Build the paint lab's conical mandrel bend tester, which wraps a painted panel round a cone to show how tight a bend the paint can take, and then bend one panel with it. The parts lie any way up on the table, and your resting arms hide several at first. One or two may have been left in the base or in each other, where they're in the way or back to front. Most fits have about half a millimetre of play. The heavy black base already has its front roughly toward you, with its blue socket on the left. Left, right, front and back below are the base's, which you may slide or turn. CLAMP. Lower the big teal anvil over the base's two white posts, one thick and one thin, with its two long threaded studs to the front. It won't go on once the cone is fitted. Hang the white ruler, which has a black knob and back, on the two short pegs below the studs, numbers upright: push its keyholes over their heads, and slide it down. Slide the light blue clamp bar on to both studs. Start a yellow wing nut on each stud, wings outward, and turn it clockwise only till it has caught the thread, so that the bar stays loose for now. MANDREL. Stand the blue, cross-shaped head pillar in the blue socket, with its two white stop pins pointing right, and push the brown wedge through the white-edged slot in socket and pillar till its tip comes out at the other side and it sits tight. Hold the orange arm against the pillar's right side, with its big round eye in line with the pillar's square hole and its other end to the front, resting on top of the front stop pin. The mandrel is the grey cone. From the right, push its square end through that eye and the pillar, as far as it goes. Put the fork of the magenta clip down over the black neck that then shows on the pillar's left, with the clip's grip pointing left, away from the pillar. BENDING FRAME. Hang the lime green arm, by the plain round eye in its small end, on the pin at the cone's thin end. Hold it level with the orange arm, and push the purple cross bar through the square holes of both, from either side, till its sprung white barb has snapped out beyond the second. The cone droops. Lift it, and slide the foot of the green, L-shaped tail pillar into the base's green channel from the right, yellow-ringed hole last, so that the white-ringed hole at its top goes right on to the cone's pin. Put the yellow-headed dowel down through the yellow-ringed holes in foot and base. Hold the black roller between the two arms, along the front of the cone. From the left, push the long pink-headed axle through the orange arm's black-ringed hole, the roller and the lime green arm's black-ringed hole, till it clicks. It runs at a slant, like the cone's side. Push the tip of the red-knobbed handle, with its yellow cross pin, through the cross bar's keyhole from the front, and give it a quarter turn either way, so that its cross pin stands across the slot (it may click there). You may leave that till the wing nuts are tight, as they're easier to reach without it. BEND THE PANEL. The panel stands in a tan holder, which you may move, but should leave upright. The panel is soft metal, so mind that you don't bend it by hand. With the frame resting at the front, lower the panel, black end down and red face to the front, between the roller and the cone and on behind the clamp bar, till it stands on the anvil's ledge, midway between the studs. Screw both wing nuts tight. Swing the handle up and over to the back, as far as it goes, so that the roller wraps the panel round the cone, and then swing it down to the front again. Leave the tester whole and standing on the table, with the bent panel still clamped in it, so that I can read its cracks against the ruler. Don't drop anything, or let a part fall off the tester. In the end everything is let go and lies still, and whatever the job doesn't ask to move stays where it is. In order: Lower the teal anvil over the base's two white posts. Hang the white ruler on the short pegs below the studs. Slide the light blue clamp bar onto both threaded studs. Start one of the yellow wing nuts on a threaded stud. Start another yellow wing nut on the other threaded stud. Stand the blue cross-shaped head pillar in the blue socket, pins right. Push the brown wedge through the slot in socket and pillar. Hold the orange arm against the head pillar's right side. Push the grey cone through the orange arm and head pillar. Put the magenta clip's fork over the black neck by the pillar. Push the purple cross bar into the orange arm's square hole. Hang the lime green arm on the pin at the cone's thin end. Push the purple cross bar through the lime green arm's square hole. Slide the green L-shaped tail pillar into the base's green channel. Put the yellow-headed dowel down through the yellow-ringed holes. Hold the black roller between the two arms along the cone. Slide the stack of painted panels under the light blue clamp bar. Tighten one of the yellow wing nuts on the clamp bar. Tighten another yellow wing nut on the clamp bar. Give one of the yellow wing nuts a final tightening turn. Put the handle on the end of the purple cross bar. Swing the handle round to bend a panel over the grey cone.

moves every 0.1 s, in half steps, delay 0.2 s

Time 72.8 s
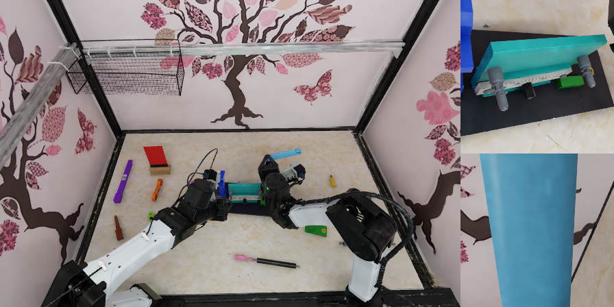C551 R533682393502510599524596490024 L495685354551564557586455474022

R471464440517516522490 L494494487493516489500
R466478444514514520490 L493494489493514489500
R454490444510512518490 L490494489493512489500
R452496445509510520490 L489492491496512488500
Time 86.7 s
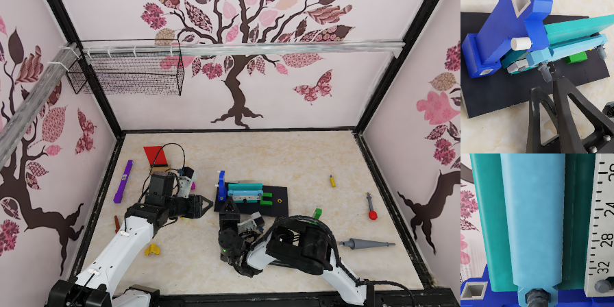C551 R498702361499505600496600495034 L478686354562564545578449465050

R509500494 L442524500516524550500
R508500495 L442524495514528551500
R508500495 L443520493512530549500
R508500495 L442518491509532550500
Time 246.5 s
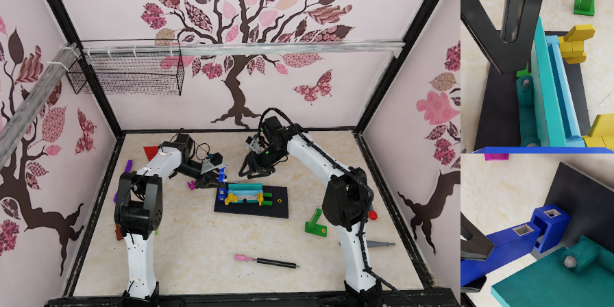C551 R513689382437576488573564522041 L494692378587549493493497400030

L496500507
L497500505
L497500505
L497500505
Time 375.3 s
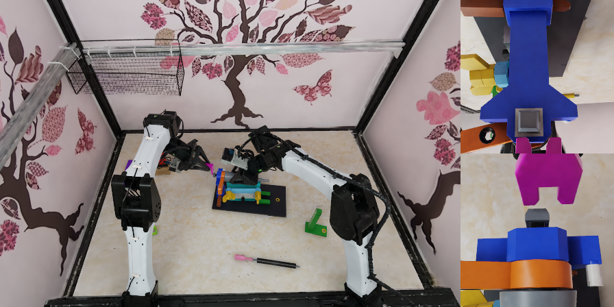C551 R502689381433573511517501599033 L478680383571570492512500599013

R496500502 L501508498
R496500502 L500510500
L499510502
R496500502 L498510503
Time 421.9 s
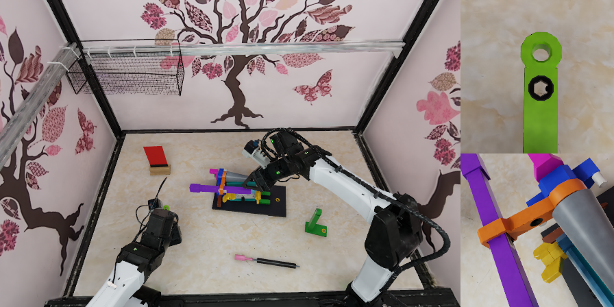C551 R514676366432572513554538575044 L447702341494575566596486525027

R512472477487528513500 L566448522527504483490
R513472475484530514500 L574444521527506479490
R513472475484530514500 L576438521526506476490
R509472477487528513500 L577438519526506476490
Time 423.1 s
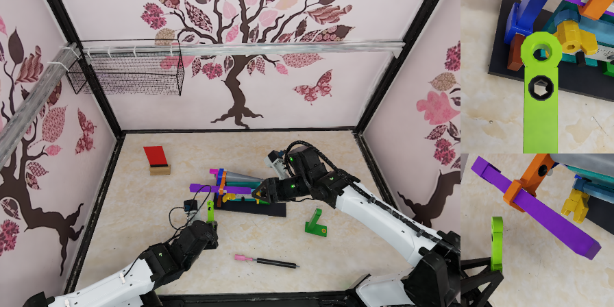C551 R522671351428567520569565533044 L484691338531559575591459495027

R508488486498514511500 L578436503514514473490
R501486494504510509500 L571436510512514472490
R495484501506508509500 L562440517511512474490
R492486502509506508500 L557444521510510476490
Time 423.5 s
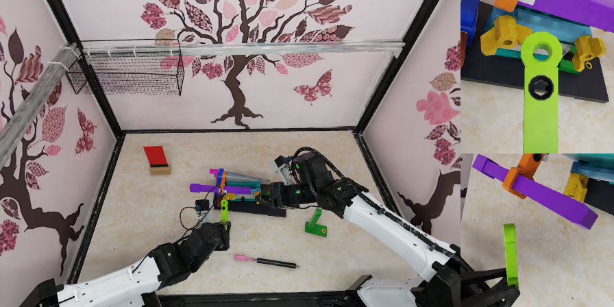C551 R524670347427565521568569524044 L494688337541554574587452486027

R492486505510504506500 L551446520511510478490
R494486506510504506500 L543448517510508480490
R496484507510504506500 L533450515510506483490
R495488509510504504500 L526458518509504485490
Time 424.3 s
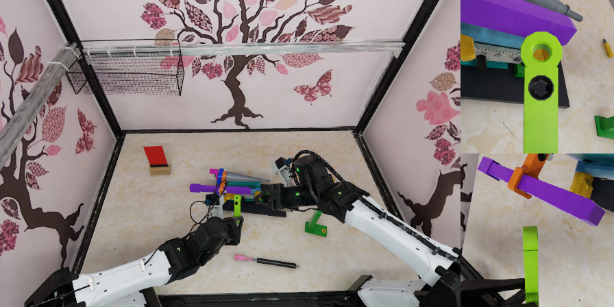C551 R523670346426563523567570523044 L503685339550549571581445481027

R488498516508502502500 L522464518511504490490
R492496514508502502500 L517462515511504490490
R494496513508502502500 L516460512511504490490
R494496513508502502500 L514460511511504490490
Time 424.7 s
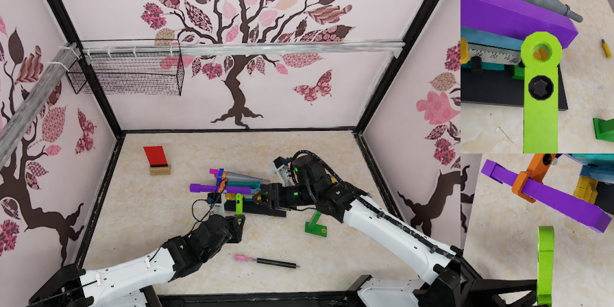C551 R522670346425562523567571524044 L505686341551549571580443481027

R495496511508502502500 L513462513512502491490
R495500509506502501500 L513462513511502493490
R497502505 L510466511510502492490
L506478509506500494490
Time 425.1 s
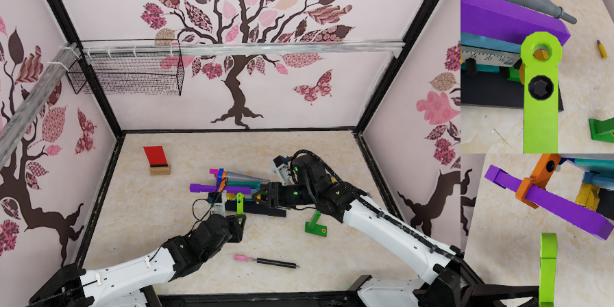C551 R521669347425561525566571525044 L505684341553547571579442479027

L502492504
hold
hold
hold
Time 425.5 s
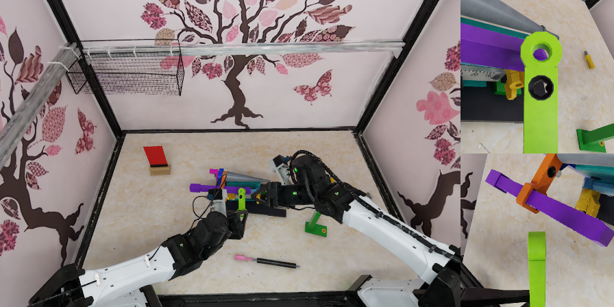C551 R521669348425561527566570526044 L506681342555543572577441477027

hold
R487506511500504500500
R470510522502508504500
R460518523502506504500
R462520519503502502500
R470514515
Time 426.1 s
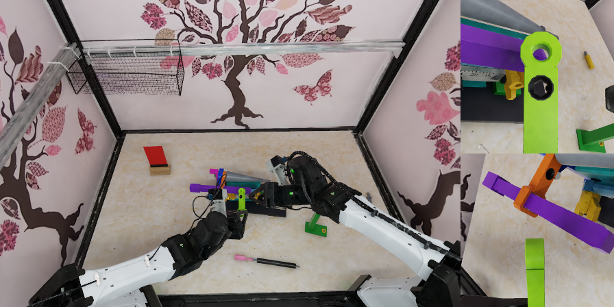C551 R518672349425561527567570525044 L506681342555543572577441477027

R479504511
R483500508
R483500508502500501500
R483506508
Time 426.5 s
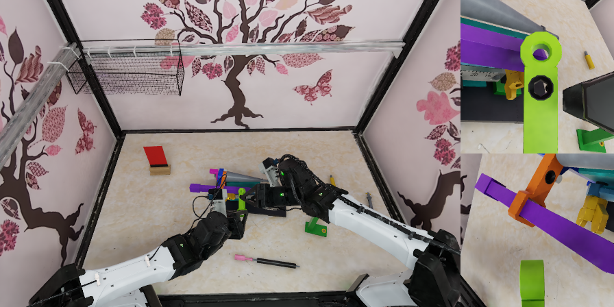C551 R514675350426561527567570525044 L507681342555543572577441477027

R484506507
R484498507
R484496507
R484496507
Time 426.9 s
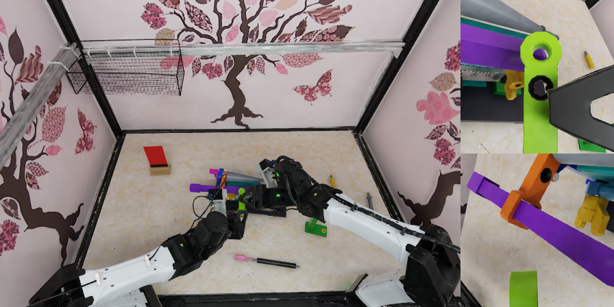C551 R512678351426562526567570524044 L507681342555543572577441477027

R489496507
R494494506
R497492505
R497492505
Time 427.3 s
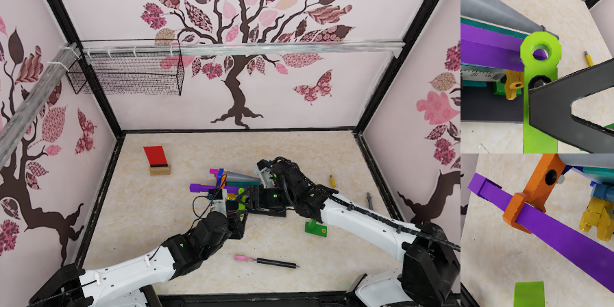C551 R510679351426562527567570525044 L507681342555543572577441477027

R498492503
R498494503
R498494503
R499494502
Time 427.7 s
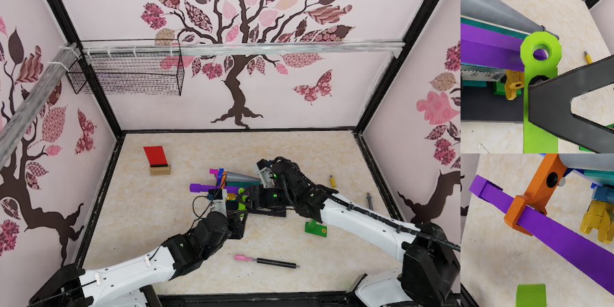C551 R510678351426561527567570525044 L507681342555543572577441477027

R499494502
R499496502
R499494502
R499496502
R499496502
R499496502
R499496502
R499496502
R499496502
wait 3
R500500500500498500460
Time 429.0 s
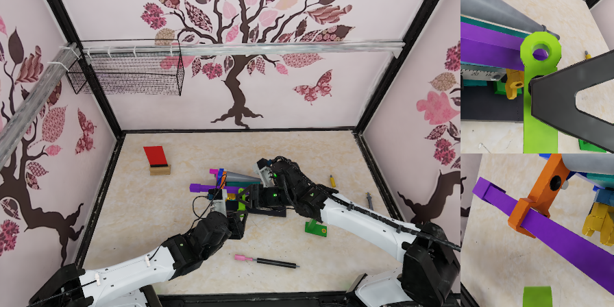C551 R510678352425561527566570525044 L506681342554543572577441477027

R500500500500498500460
R500500500500498500478
R499500497500498500489
R499500497500498500489
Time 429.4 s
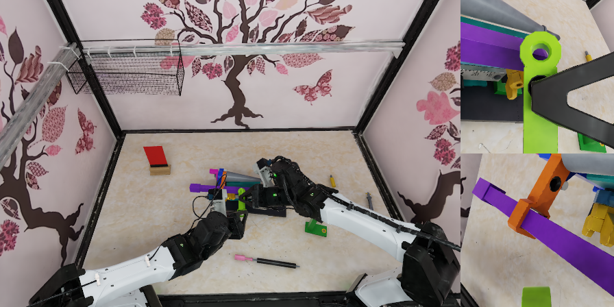C551 R510678352425561528567570525012 L506681342554543572577441477028

R499500497500498500489
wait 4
L500500500500500500514
L500500500502500501511
L500500500502500501510
hold
hold
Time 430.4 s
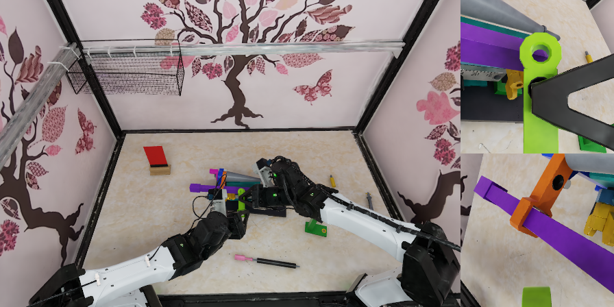C551 R509678352425560527566570526012 L506681342554543572577441477038

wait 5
L489500487497500501500
R500500500500500500490 L477498472496498502500
L472486462497498501500
L470480456498500499500
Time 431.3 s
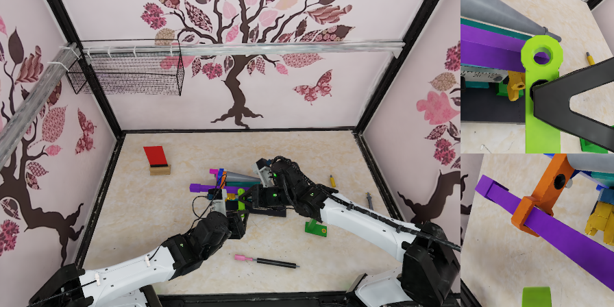C551 R509677351425560527566570526012 L506680342554543573578441477038

R515492518501504491490 L467492461
R529484537502506482490 L467506466492498505500
R550476549502508471490 L472520476491498506500
R570480554500508458490 L482526484491498506500
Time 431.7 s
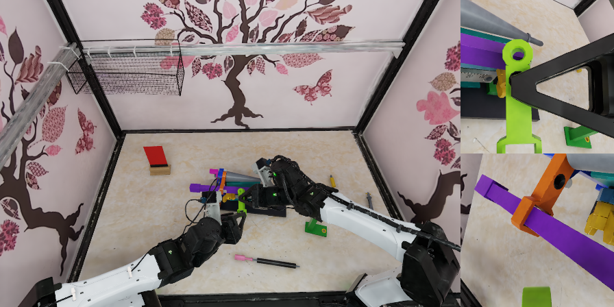C551 R509676352426561527567570526012 L503673337556539573575439475038

R565500532496506460490 L487528490491498506500
R572516525494504456490 L489526491492500505500
R581530521490502454490 L491524492492500505500
R582528527490502454490 L493522493493500503500
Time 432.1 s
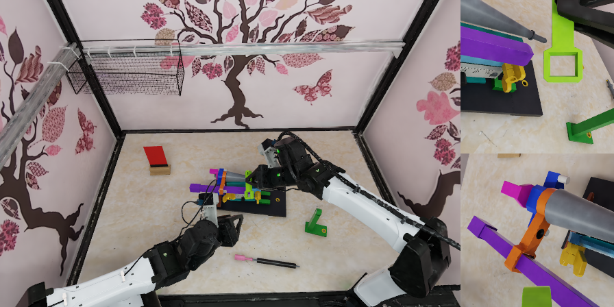C551 R516668362435569533576560525012 L501673335555540573576440475038

R585532533494502456490 L493520493493500503500
R582542534496500457490 L494516494
R578550534496500460490 L498512496
R578560534494500464490 L499506497
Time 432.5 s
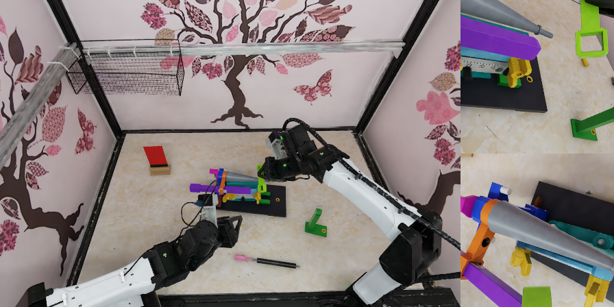C551 R526669369450580533587545522012 L500675335554542573577441477038

R576564530492500467490 L501504498
R570562527491500469490
R569564521490500470490
R572566516487498471490
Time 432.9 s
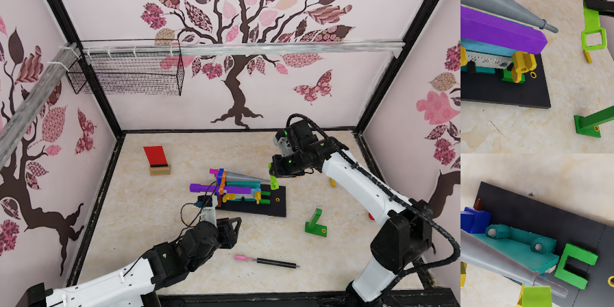C551 R536675375463587532592532520012 L500676334554543572577441478038

R573566512487498471490
R577568507483496471490
R579570501481496470490
R579568497480496471490
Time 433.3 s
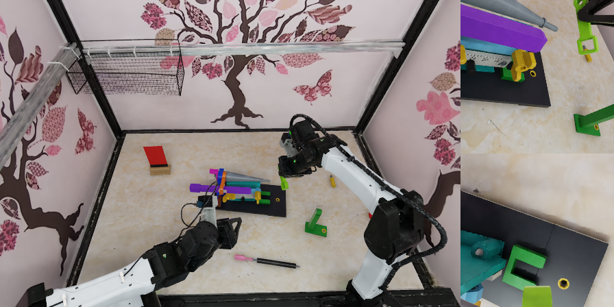C551 R547685380476593528596520518012 L500676334554544572577441478038

R582568492477494472490
R583568487477494472490
R583568483474494473490
R584568478472496476490
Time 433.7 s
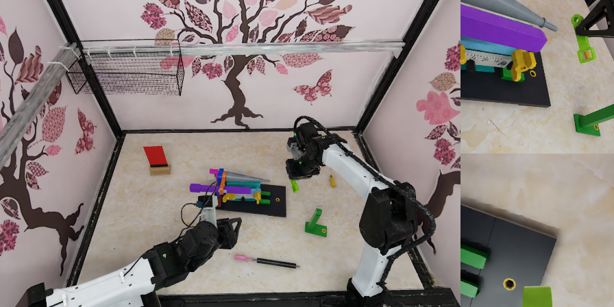C551 R558694383487597521598509518012 L500676334554544572577441478038

R582570473470496477490
R577566470469498481490
R574562468469498481490
R566556468472500485490
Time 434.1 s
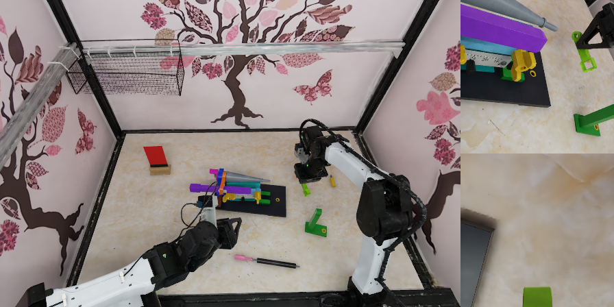C551 R569703383496599512598501518012 L500676334554544572577441478038

R559548468473500486490
R540534468477500491490
R526532465479498492490
R516534463480498495490
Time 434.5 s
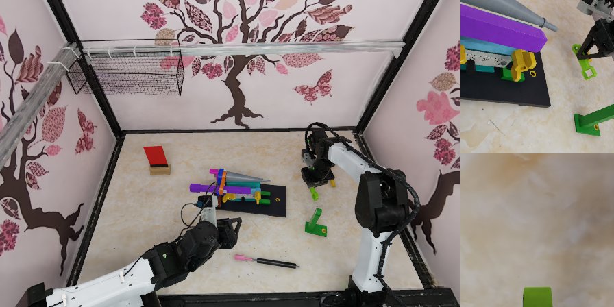C551 R578710383502600504599497517012 L500676334554544572577441478038

R514538462480498495490
R515540460480500495490
R515540460480500495490
R513536459482500496490
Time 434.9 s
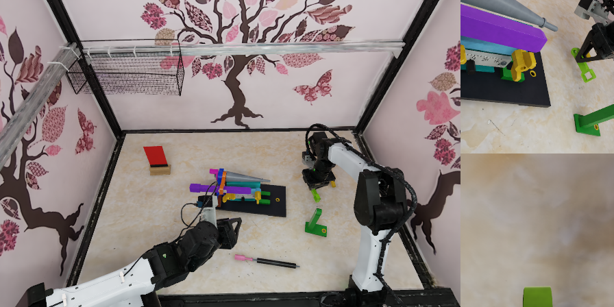C551 R579712383503600501598497518012 L500676334554544572577441478038

R514536462483500497490
R513538463483500497490
R513540468486500496490
R513538468484500495490
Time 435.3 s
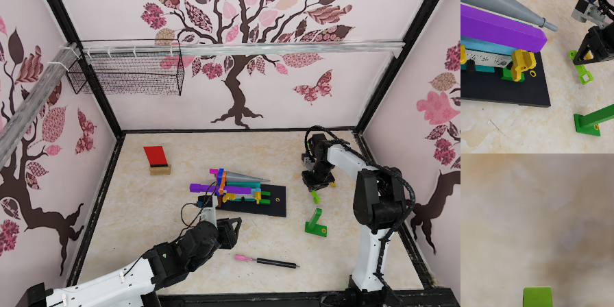C551 R579715382503600501598497518012 L500676334554544572577441478038

R512532465483500497490
R512528465483500497490
R512524465483500497490
R513522463484502495490
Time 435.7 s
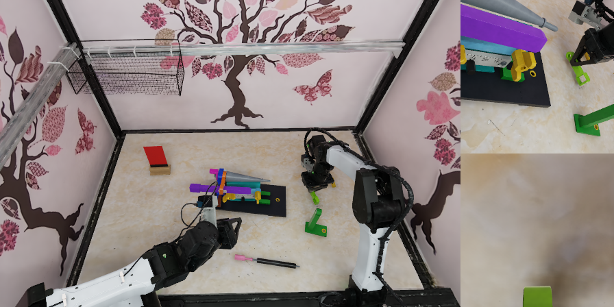C551 R579717383503600501598497518012 L500676334554544572577441478038

R513522463484502495490
R510518464486502496490
R507512474489500498490
R503506483493500500490
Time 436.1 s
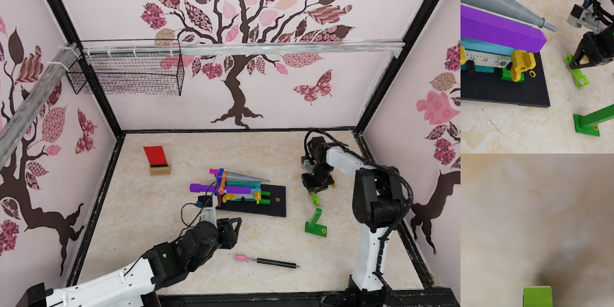C551 R580718381504600498598497518012 L500676334554543572577441478038

R502502492
R500500496
hold
hold
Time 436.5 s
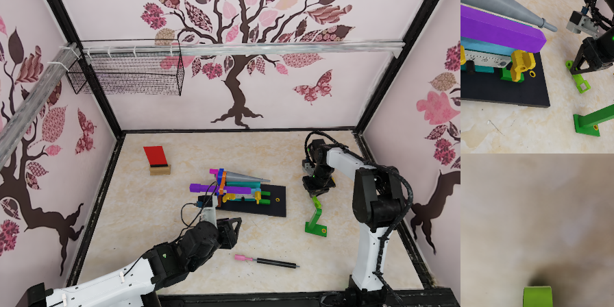C551 R581719379504600495598497518012 L500676334554543572577441478038

R499500497498500499514
R499500497498500499511
R499500497498500499509
hold
R500498504
